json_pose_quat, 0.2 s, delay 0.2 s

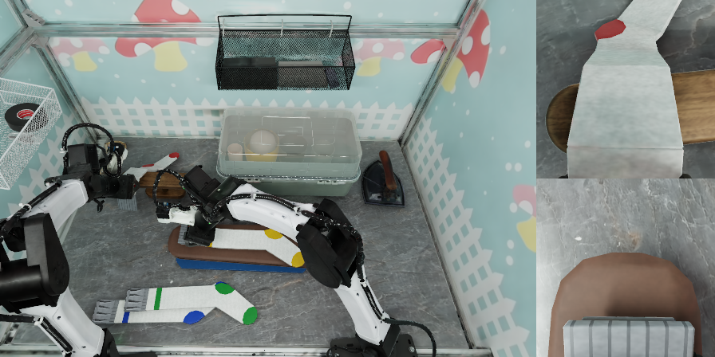R 300 132 102, 5 51 -86, 100 -9 1, 57. L 467 332 109, 60 -15 -79, -21 -98 2, 55. Camera -114 -30 871, 61 -6 -79, -7 -100 2
{"right": {"position": [0.300, 0.132, 0.102], "rotation": [0.178, -0.711, -0.650, -0.200], "gripper": 0.057}, "left": {"position": [0.467, 0.332, 0.109], "rotation": [0.045, 0.941, -0.096, 0.322], "gripper": 0.055}}

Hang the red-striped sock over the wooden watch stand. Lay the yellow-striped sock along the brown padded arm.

{"right": {"position": [0.298, 0.134, 0.085], "rotation": [0.170, -0.718, -0.649, -0.184], "gripper": 0.084}, "left": {"position": [0.471, 0.332, 0.102], "rotation": [0.041, 0.938, -0.102, 0.328], "gripper": 0.068}}
